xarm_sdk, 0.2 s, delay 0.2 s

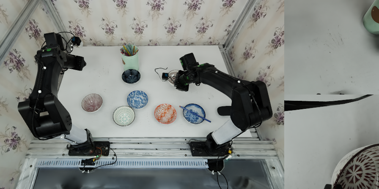R 333 -151 91, 35 26 -90, 93 -18 31, 4. L 375 344 223, 60 -17 -78, -26 -97 0, 18. Camera -179 29 818, 52 1 -85, 0 -100 -1
right.set_servo_cartesian([333.0, -151.2, 90.8, 161.3, -18.0, 85.0])
right.set_gripper_position(39)
left.set_servo_cartesian([374.6, 343.5, 222.6, 179.7, -38.8, -14.9])
left.set_gripper_position(169)

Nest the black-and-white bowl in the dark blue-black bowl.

right.set_servo_cartesian([334.3, -150.4, 89.1, 160.9, -18.1, 85.6])
right.set_gripper_position(0)
left.set_servo_cartesian([374.7, 343.6, 222.5, 179.7, -38.9, -14.9])
left.set_gripper_position(166)
